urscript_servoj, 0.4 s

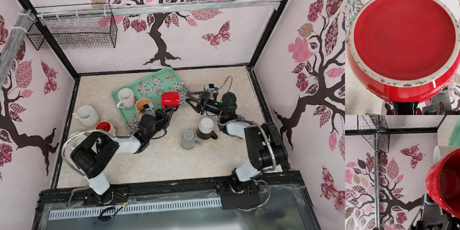R joints 10 91 37 56 -52 93, 368 -112 226, 49 87 1, -2 3 -100, 44. L joints -44 103 40 55 -1 -92, 354 -27 156, 74 -66 -14, 11 -9 99, 13. Camera -130 -11 956, 49 -2 -87, -7 -100 -2
servoj([0.1729, 1.5916, 0.6391, 0.9766, -0.8997, 1.6260]) # right
rq_move(134) # right
servoj([-0.7673, 1.7898, 0.6968, 0.9569, -0.0202, -1.6007]) # left
rq_move(220) # left

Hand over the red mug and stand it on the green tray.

servoj([0.1729, 1.5916, 0.6365, 0.9878, -0.8945, 1.6318]) # right
rq_move(133) # right
servoj([-0.7677, 1.7597, 0.6885, 1.0538, -0.0287, -1.5948]) # left
rq_move(255) # left
